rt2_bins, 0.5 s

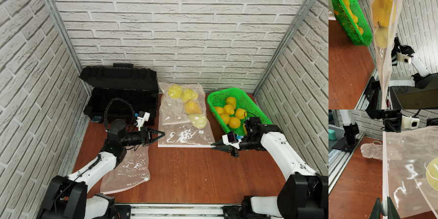R 224 -155 222, 4 94 -33, 97 4 23, 10. L 263 72 248, 19 -98 -5, -30 -11 95, 13. Camera -120 64 895, 63 0 -78, 0 -100 1

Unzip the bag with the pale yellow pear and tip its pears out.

0 128 128 128 128 128 128 255 128 128 128 129 129 128 239
